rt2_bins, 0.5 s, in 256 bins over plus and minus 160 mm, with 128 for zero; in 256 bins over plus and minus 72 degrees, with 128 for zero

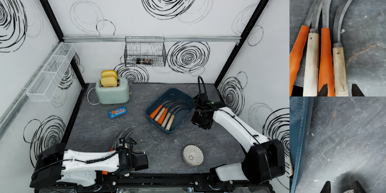R 276 -262 148, 24 -13 -96, -50 -87 -1, 31. L 102 166 71, 41 13 -90, 18 -98 -6, 31. Camera -132 68 872, 65 -2 -76, -1 -100 1

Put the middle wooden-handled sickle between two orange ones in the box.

0 128 128 128 128 128 128 165 129 127 100 127 127 128 167
